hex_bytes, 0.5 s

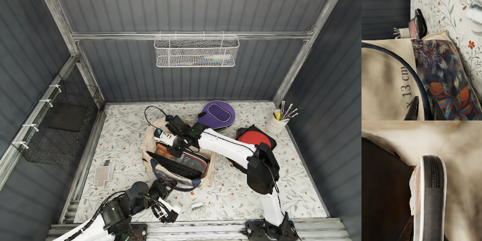R -51 759 442, -43 87 24, 37 -8 93, 20. L -34 743 267, 76 36 55, -34 93 -14, 15. Camera 893, 0 78 63, 100 1 0

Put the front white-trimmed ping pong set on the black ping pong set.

8197BF66977EA337A6FFF800800800800800800FFF
